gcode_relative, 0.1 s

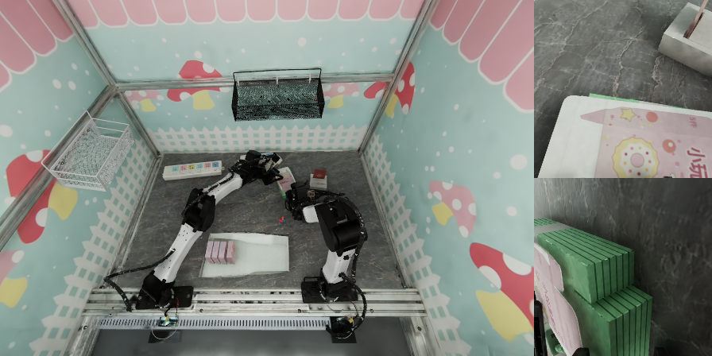R 410 -198 28, 74 17 -65, -63 -15 -76, 35. L 524 -150 45, 26 -82 -50, -93 -35 10, 34. Camera -152 -93 922, 60 0 -80, -3 -100 -2

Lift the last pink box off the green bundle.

T1 G91 G1 X3.4 Y0.6 Z0.4 A0.3 B-0.1 C0.0 S35.8
T2 G91 G1 X0.5 Y0.6 Z-0.5 A0.0 B0.0 C0.0 S34.2
